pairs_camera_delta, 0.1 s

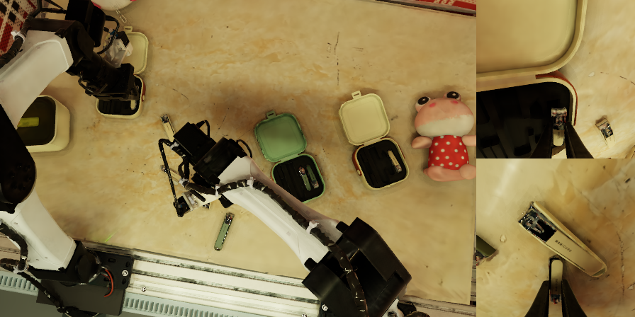R -23 57 730, 2 20 98, -52 -84 18, 11. L -250 -149 758, 26 21 94, 96 2 -27, 11. Camera 750, 0 -18 -98

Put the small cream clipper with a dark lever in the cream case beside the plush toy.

R: position x=+4 y=-13 z=-48 rotation rx=+0.7 ry=-0.5 rz=+2.0 grip=-11 | L: position x=-3 y=+4 z=+7 rotation rx=-0.1 ry=-0.1 rz=-0.1 grip=-11
